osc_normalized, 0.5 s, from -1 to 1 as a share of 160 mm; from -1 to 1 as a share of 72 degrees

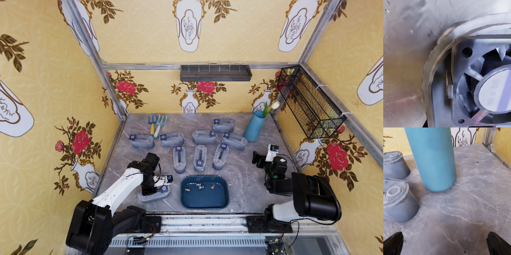R 337 -351 80, 93 -7 -36, -12 -98 -12, 92. L 154 264 54, 3 3 -100, -97 -24 -4, 24. Camera -135 48 886, 64 1 -76, 0 -100 -1

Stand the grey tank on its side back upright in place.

[0.000, 0.000, 0.000, 0.000, 0.000, 0.000, -1.00, -0.013, 0.008, -0.018, 0.006, 0.009, 0.000, 0.23]
